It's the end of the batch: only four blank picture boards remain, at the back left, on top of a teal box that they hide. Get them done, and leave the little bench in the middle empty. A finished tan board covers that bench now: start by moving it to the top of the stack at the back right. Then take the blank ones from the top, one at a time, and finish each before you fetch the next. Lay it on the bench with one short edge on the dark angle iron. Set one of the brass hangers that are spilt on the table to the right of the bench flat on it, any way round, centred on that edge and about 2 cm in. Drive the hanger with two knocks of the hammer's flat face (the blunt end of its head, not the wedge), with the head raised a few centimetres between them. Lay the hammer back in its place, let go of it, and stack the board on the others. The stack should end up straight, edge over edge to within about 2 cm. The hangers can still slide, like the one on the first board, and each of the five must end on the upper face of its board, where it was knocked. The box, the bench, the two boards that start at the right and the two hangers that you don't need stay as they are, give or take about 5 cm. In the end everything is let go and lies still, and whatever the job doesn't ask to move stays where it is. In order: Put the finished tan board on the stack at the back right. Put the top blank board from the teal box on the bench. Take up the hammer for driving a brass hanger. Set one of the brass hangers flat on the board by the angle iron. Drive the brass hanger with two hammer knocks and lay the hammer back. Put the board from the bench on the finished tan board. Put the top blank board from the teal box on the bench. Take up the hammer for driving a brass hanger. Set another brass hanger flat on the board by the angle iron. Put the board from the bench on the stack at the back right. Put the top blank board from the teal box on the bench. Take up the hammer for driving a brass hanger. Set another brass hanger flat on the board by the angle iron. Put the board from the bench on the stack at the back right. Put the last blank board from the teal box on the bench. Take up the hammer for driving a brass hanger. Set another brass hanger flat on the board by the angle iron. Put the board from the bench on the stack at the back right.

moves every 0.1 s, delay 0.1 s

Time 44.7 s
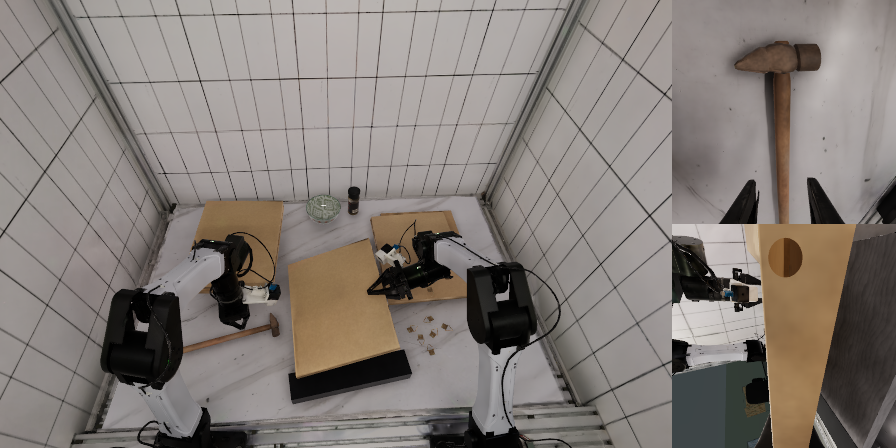C550 R519697359407530478530595502010 L436714348504599484528484405034

hold
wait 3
R499501500
R499502500500499502490
R499507499501498502490
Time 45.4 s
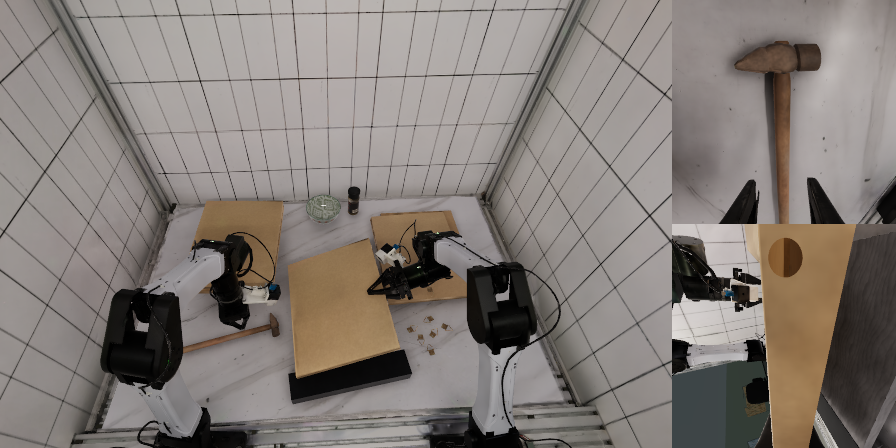C550 R519697359407530478530595502010 L436714348504599484528484405034

R499511498501497502490
R499516498501497502490
R499518497500497502490
R499518498
